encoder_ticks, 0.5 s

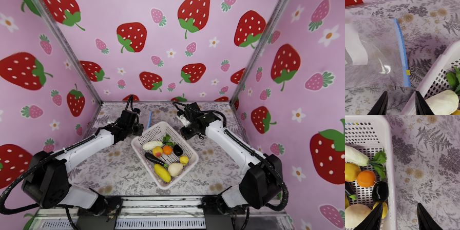R joints 26 89 76 -52 -3 -10, 330 -136 181, 37 22 -90, 58 -81 4, 53. L joints -24 89 61 -21 -9 -9, 388 148 145, 63 -15 -76, -23 -97 0, 37. Camera -51 -55 796, 64 0 -77, -1 -100 0
2349,3059,2914,1452,2010,1938,53,1771,3066,2741,1811,1949,1945,37

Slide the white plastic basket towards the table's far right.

2363,3085,2955,1388,1991,1934,52,1771,3066,2741,1811,1949,1945,36
